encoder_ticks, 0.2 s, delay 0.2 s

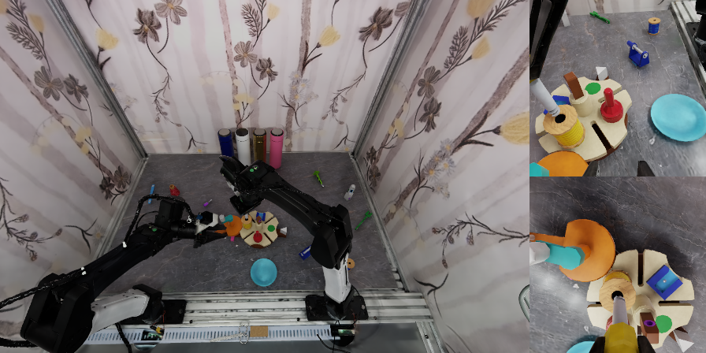R joints 47 110 110 -75 3 9, 288 -2 193, 21 15 -97, 61 -79 1, 20. L joints -19 66 33 -9 56 41, 210 78 161, 10 -92 -39, -99 -7 -8, 25. Camera -141 -59 877, 64 -1 -77, -2 -100 0
2584,3296,3294,1198,2088,2153,20,1830,2798,2429,1943,2685,2511,25

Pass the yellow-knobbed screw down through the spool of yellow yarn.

2588,3286,3257,1229,2088,2157,0,1830,2798,2429,1943,2685,2511,26
